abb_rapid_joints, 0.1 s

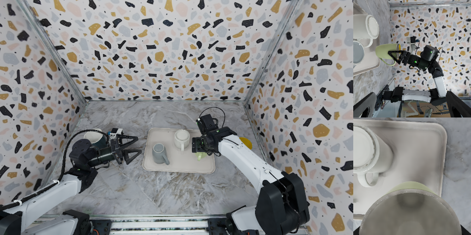R joints 21 85 64 -49 5 20, 313 -201 121, 36 2 -93, 0 -100 -2, 81. L joints -15 69 24 43 55 -89, 262 93 226, 35 -94 -1, 3 0 100, 94. Camera -59 -55 792, 64 -2 -77, -1 -100 2
T_ROB_R: MoveAbsJ [20.9,84.6,63.7,-48.8,5.4,20.4], vmax, fine, tool0;
T_ROB_R: g_MoveTo 81.0;
T_ROB_L: MoveAbsJ [-14.6,68.8,23.7,43.0,55.4,-89.4], vmax, fine, tool0;
T_ROB_L: g_MoveTo 93.8;

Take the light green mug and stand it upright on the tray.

T_ROB_R: MoveAbsJ [21.3,85.1,63.8,-52.0,6.3,20.7], vmax, fine, tool0;
T_ROB_R: g_MoveTo 40.4;
T_ROB_L: g_MoveTo 94.6;
